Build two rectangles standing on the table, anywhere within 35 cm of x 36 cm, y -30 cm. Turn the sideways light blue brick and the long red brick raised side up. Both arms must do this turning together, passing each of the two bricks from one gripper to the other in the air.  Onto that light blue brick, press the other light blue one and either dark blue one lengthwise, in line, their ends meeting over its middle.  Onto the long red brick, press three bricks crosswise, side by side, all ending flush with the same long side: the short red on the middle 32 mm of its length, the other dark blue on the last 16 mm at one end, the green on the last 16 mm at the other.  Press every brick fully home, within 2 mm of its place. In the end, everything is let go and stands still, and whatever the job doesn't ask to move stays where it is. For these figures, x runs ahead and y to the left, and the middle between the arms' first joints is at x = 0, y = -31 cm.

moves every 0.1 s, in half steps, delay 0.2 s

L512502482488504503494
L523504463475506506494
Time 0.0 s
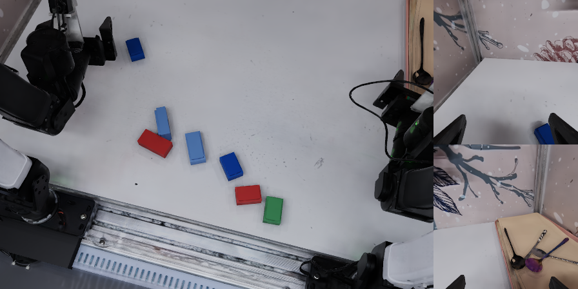C566 R589652348541515590590508458090 L426652387502518598600505497090

L535506443463510509500
L536518433452508512500
L533540429438508516500
L529550427431506520500
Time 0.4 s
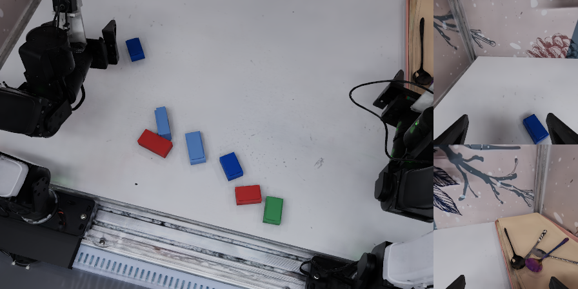C566 R589652348541515590590508458090 L431649381508524597599506491085

L523552420431506522500
L521550414431504522500
L520544410433504521500
L519532413437504520500
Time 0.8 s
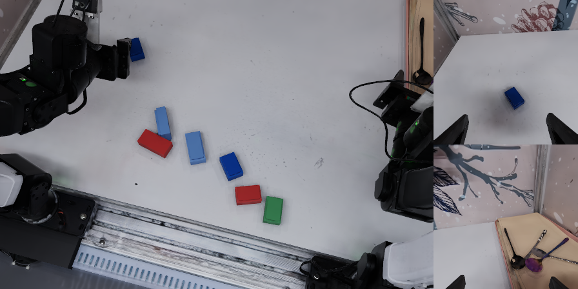C566 R589652348541515590590508458090 L439650373513546588598508481085

L517524413439504520500
L517524413440504522500
L520522410441504519500
L522518410440506517500
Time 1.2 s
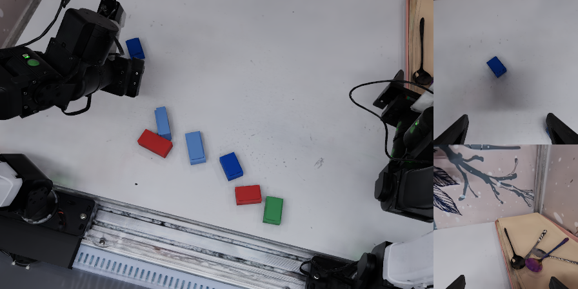C566 R589652348541515590590508458090 L446654361513571570595510471085

L522514410442506517500
L522510410442506517500
L526508409442506517500
L524506409442506517500
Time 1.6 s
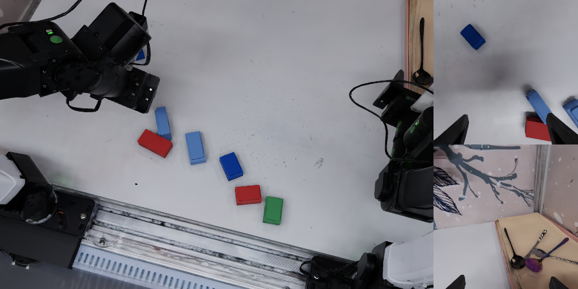C566 R589652348541515590590508458090 L453656348509590544592509461085

L512504433457502511500
L507502438461502510500
L506502443466502511500
L513500447468504510500
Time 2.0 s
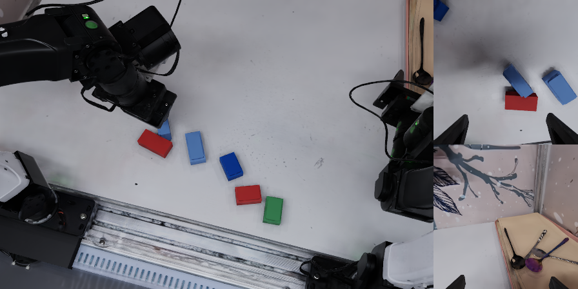C566 R589652348541515590590508458090 L459658338505598521589505455085

L511500454471504509500
L502504467479500507500
L498506476485498506500
L497508482489498505500
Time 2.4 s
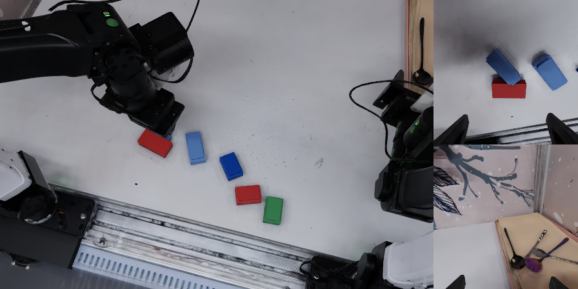C566 R589652348541515590590508458090 L462660332502600507588501452085

L496512485491500504500
L496514485491500504500
L496516485493500504500
L494518485493500506500
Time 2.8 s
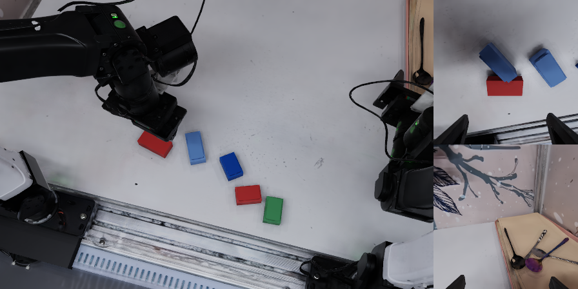C566 R589652348541515590590508458090 L463661330502600503588500452085

L493514487493500506500
L492508492495498505500
L492506492495498503500
L490504492497498503500
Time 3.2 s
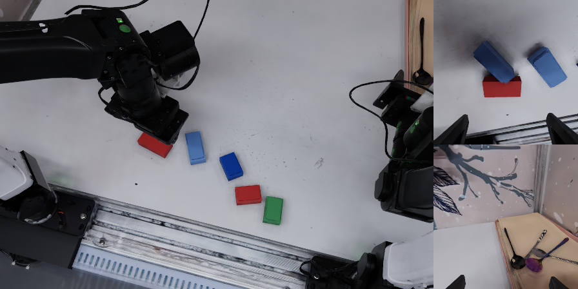C566 R589652348541515590590508458090 L463663329501600501587499451085

L490504492497498505500
L490502492497498505500
L490502494
L490500494
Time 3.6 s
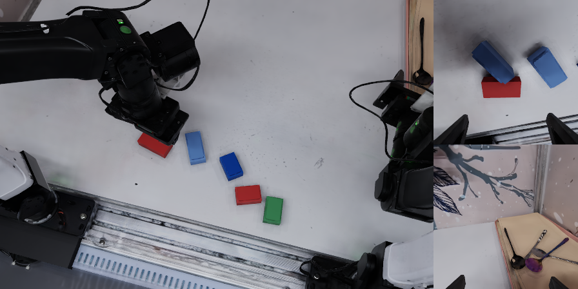C566 R589652348541515590590508458090 L463663329502600501587499451085

L490500494
L493500496
L495500497
hold
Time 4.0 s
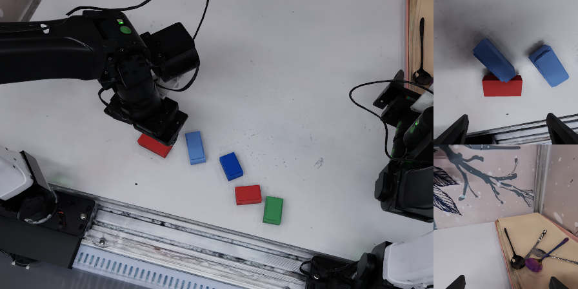C566 R589652348541515590590508458090 L463664328501600500588500452085

hold
hold
hold
R475498498501484498464 L499524502
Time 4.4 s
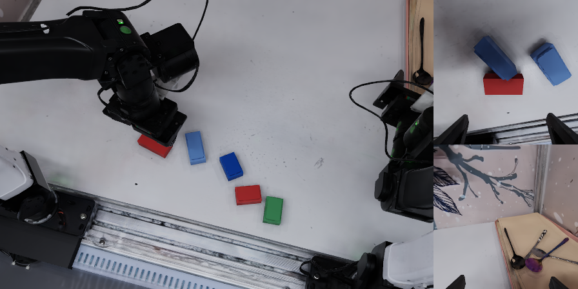C566 R589652348541515590590508458090 L462664328500600500588500452085

R448494499501470496464 L495548505
R425490497502456493482 L498564509
R414480495506448492500 L508566514
R406478495506444490500 L518558520504502493500
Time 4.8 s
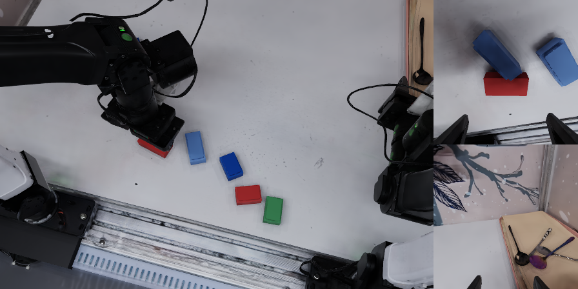C566 R586653348534516593593508464055 L460668327497600498588502452085

R401482494506442490500 L520552522506502490500
R399482493508440490500 L521540519506502490500
R399488491506440490500 L519532518506502490500
R398488487508440490500 L519518516504502491500
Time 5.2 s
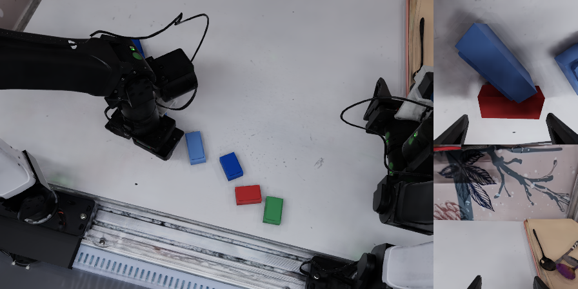C566 R573650347510513599599506489055 L459678327496600497588502452085

R397482483510440489500 L516508514504502493500
R397482479510440489500 L514504513502502493500
R399480477512440491500 L511502510
R401482476512440491500 L509502510
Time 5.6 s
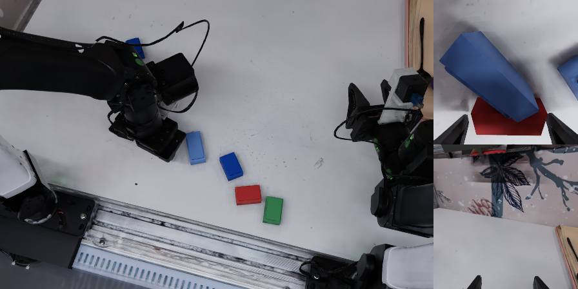C566 R561650346486512598599503514055 L460680327498600498588501452085

R402486474512442491500 L508502508
R404486473514442490500 L506502507
R407484475514442490500 L505502505
R411478475516442492500 L503500503502500500465
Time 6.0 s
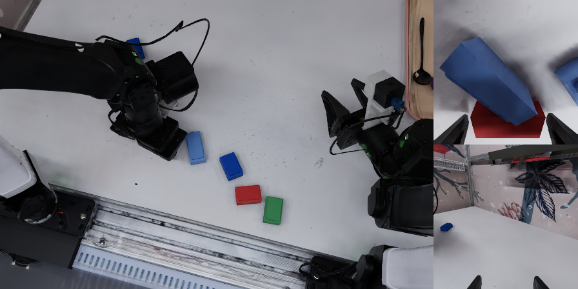C566 R546648342456509590590499544055 L461681328499600499588500452085

R413474475518442491500 L502500501502500500465
R414482473516444492500 L500500500500500500482
R413486469516444492500 L500500500500500500488
R417490468515444494500 L500470500500500500488
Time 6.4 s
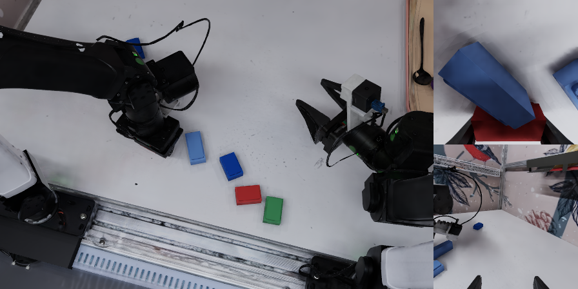C566 R532646339433505574574492567055 L461681329500600499587500451063

R421488467515446494500 L500440500500500500488
R446490477514460497500 L500438500
R450490476514464497500 L509418502500500492490
R450494476512462497500 L508412498497500488490
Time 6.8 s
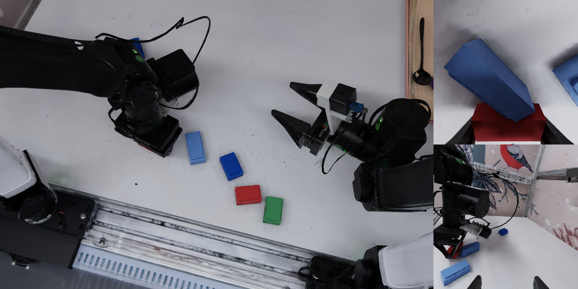C566 R520644334416503554553486584054 L461678329499600499587500451063

R451492478512464497500 L505418497495500489490
R449492478512464497500 L514426497494500475490
R448496476510462498500 L521438495489502466490
R462500481505472497500 L529448493487502456490
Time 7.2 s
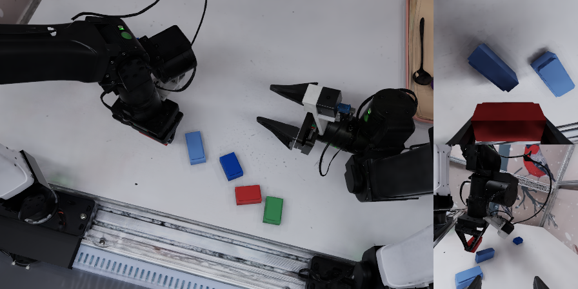C566 R513643331408501538537479590054 L464667330506600499588495452063

R479502489501482498500 L540454494487504450490
R494504493500492498500 L546460492486504446490
R495502497 L550466493487506443490
L552464495487506441490
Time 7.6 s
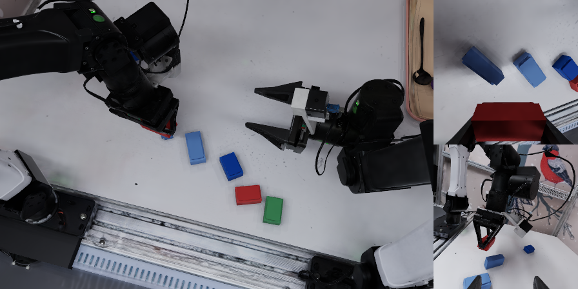C566 R508642329404500527526476594054 L466661330521598494586479454063

L557460496490506438490
L560456499492506436490
L560454499491506434490
L560450501491506434490
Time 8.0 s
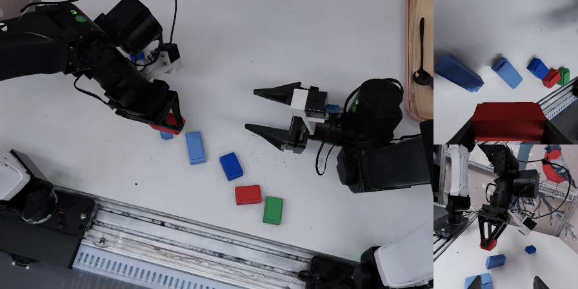C566 R507642328403501525524476594054 L470659330543589487579456458063

L561448503493504434490
L561442503493504432490
L561440503493504432490
L559436505495504431490
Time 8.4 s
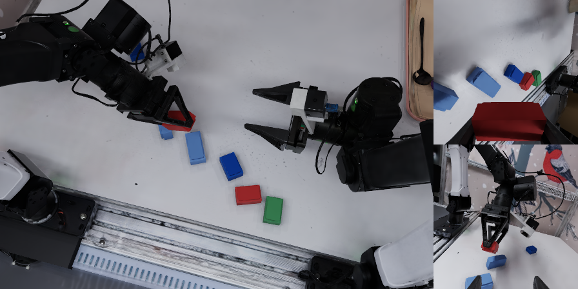C566 R507642328403501525524476594054 L477657329567572481563432463063

L560434507495504431490
L558434508495504431490
L554434509493504432490
L541438508499504447490
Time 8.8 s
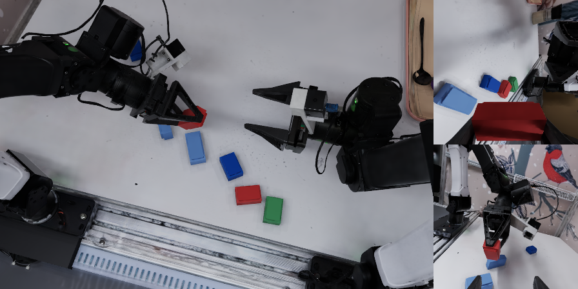C566 R507642328403501525524476594054 L483654329584550478543415469063

L537434509502504450490
L535430509504504451490
L530442505503504454490
L525448500503504462490
